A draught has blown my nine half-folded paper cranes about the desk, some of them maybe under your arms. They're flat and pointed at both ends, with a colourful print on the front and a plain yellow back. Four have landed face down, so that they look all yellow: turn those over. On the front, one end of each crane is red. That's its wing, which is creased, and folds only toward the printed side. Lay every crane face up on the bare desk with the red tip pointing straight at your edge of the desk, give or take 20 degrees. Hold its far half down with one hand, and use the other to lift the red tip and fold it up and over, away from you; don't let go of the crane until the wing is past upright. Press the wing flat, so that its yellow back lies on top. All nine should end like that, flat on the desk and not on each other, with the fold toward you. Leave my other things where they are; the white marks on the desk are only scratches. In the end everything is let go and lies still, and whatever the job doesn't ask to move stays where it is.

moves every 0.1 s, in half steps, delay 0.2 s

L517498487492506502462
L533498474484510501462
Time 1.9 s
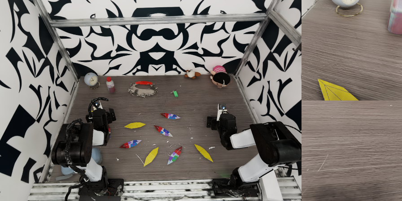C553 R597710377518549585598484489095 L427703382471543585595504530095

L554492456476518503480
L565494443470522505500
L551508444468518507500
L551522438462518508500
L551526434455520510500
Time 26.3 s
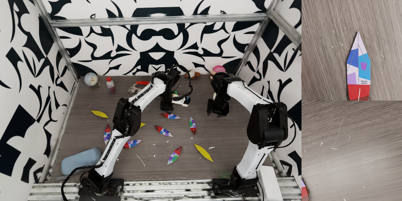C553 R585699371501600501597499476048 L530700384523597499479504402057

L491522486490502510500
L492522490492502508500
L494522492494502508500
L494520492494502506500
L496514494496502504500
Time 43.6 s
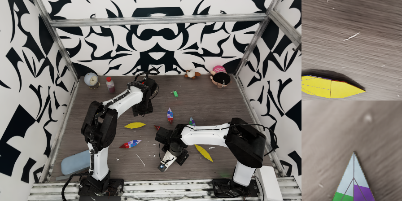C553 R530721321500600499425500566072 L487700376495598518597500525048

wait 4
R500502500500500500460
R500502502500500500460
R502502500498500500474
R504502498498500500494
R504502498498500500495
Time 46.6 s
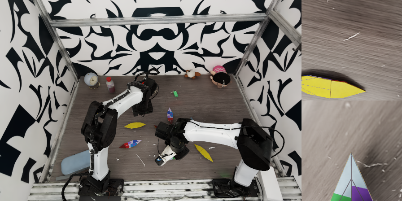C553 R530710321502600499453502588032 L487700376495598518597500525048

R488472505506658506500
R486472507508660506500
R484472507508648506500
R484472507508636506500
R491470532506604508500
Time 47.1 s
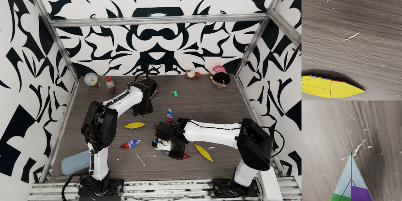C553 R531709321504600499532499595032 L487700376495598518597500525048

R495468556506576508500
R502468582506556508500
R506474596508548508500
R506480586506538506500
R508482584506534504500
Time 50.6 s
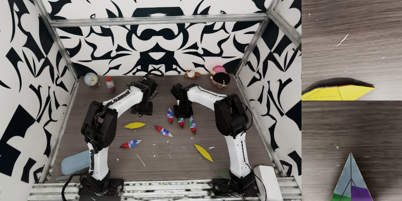C553 R544719378501600501600499502037 L487700376495598517596510475057

R504462492 L500500500490656534500
R504436492 L500500500490658534500
R504416494 L500500500490658534500
R504412490 L502500500491646530500
R507410486 L502500500491634528500
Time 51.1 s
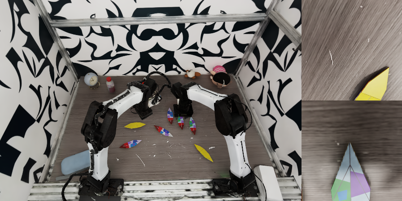C553 R544715378501600500600499502047 L488700376493598517537519409057

R531422487500506500500 L527500485489602518500
R553436490500512500500 L551500470488574509500
R572450491500518500500 L574498459484554503500
R580462492498520498500 L590498452482546499500
R579470488498518498500 L593506448478538497500
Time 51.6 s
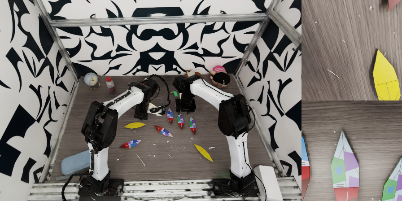C553 R549705380501600500600499497047 L492699373493598516477514404057

R555474487500512500500 L566512457480526499500
R551474488500512500500 L560512455478524499500
R547474490502510500500 L558510457478522499500
R548476492502510500500 L562508459480522497500
R545476490502510500500 L558510459480520497500
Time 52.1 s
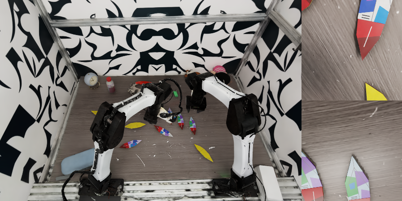C553 R561703380502600499599498486047 L506698367496599511460508409057

R536476492502508500500 L548510460482518499500
R524478491 L537510470484514499500
R521478489502504500500 L531510473484512499500
R519480487 L529510475486510499500
R519480487 L527512475486510499500
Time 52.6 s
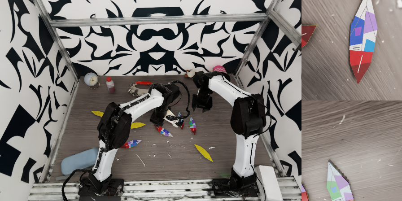C553 R568703381502600498598498479047 L514698362497600506452504412057

R519480489502502500500 L529512475486510497500
R519480489502502500500 L529510475486510497500
R519480489502502500500 L529510477486510497500
R515480489 L525510479488508499500
R509480488 L519512481488508499500
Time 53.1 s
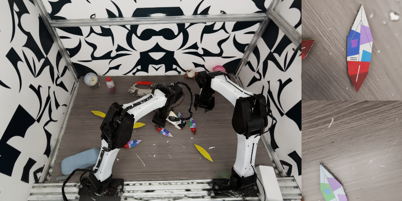C553 R571702381502600498597498477047 L517698360497600504449502414057

R505480488 L513512483490506500500
R503480486 L513512487490504500500
R503480488 L513512487490504500500
R503480488 L513510487490504500500
R502482490 L511510488492504500500
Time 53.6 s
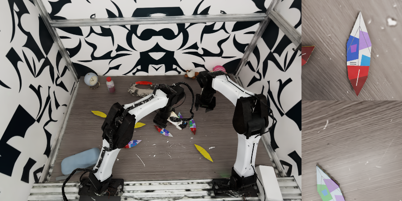C553 R572702381502600498597498476047 L518698360498600503448501415057

R502490492 L506504490494504500500
R502498492 L502500494
R502504496
R500504498
hold
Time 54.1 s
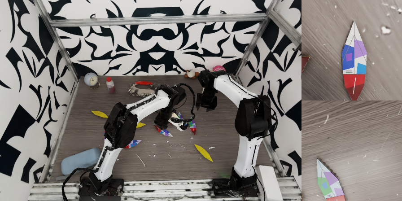C553 R572699380501600500597499476047 L519700358498600499446498416057

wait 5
L498530506502498500507
L498558508502498500507
L496580508
L496584508
L499574512
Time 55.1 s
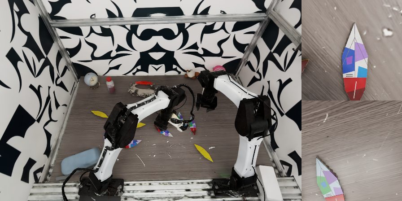C553 R572699380501600499597498476047 L519705357497600498446497416064

L501546512
L502536510
L500534508
L496532504
L492528502
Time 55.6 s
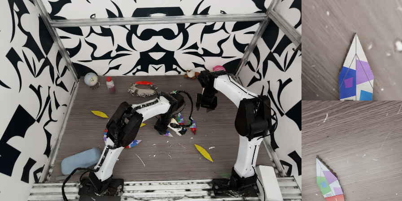C553 R572699380501600499597498476047 L520713358498600499446498416064

L492520502
L492516502
L492514500
L490516500
L490514500
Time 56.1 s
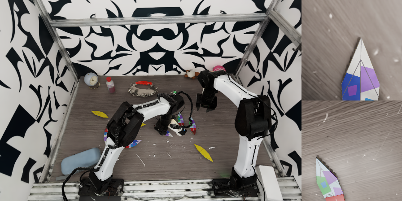C553 R572700380501600499597498476047 L520716359499600499446499416064

L494516502
L496516504
L498518502
L498516502
L498516502
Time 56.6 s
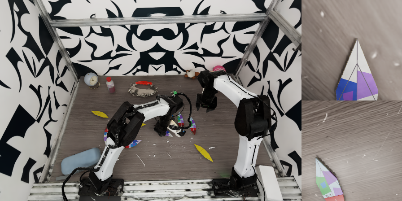C553 R572700380502600499597498476047 L519719358498600499446498416064

L500516502
L500512502
L500508502
L500506502
L500506502
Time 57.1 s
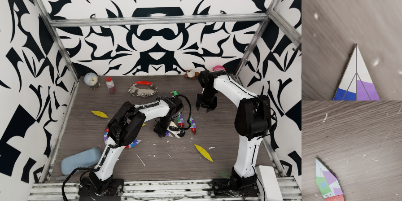C553 R572700380502600499597498476047 L519721358498600499446498416064

L500506502
L500506502
L500506502500498500495
L500506502500498500495
L498506502500498500491
L496506500500498500493
L496506498498498502471
L496506496498500502474
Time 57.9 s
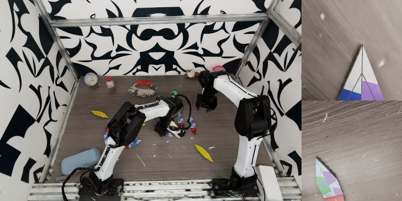C553 R572700380502600499597498476047 L520721359499600500446499416053

L496506496498500502486
L494506496498500502495
L494506496498500502495
L494506496498498502495
L496506496498500502505
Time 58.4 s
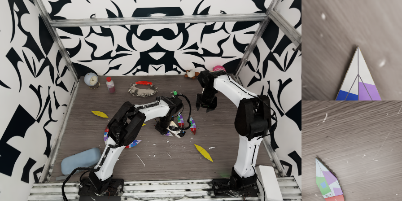C553 R572700380502600499597498476047 L520721359499600500446499416032

L496506496
L496506496
L494506496
L496506496
L496506496
L496506496
L494506496
L494480496
L494454496
L494408496
L498364500
L504376504504468496500
L500406500504438496500
L490442492502400498500
L494454496502374498500
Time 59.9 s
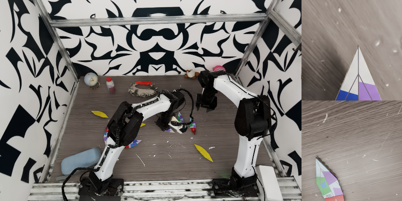C553 R572700380502600499597498476047 L520710359497600498454497411032

L500456502506356496500
L504456504508346496500
L504456504508340496500
L506456506508338496500
L506456506508350494500
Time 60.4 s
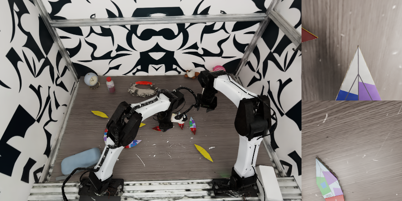C553 R572700380502600499597498476047 L518709359496600495532497405032

L508456506510364494500
L503454524508396494500
L498452540508424494500
L491452566508438494500
L482464579506442496500
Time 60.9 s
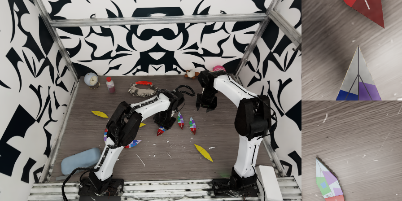C553 R572700380502600499597498476047 L516708360497600496587500451032

L476478579502444498500
L472482575500446500500
L477500567502452500500
L481516561502458500500
L488516537502470500500
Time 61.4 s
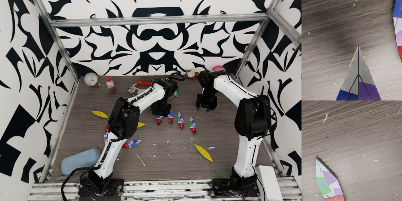C553 R572700380502600499597498476047 L511707377500600498599500483032

L495522532502476498500
L501518532506478496500
L507506528508484494500
L507498522506488496500
L507488514506494496500
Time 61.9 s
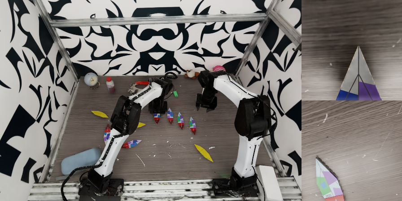C553 R572700380502600499597498476047 L508715382499600496600501498032

L508482510506496496500
L510480510506496496500
L508480510506496496500
L508492508506498496500
L506506508504498496500
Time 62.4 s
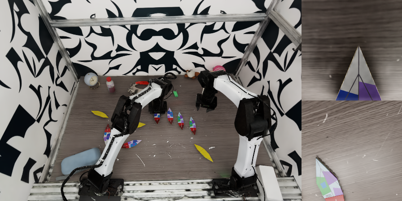C553 R572700380502600499597498476047 L508717383499600496600501500032

L506514506
L502522500
L498526496
L496526496
L498520498
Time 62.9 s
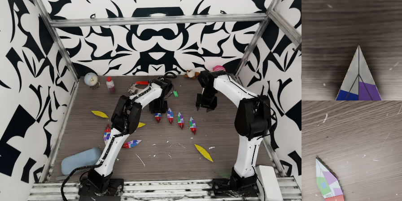C553 R572700380502600499597498476047 L509718384501600499600499501032

L498518498
L496516496500500502517
L494516494498500502517
L494514492498500504511
L496508494
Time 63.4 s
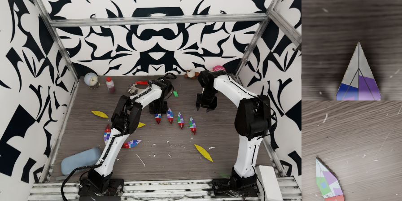C553 R572700380502600499597498476048 L510719385502600500600498501042

L496508494
L496508494
L496482496
L498456498
L498414500500502502509
L500378502502502500509
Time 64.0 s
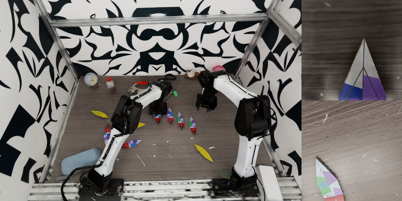C553 R572700380502600499597498476048 L509720384500600498600500501048

L498400500500532500505
L490440490498562504500
L485478481496602508500
L489488483496628508500
L492488492498634504500
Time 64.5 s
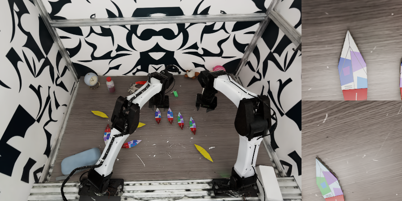C553 R572700380502600499597498476048 L510706386502600499598498481057

L494488494500630502500
L479484487502602500500
L461480478502578500500
L437468469504564500500
L431442479510558492500
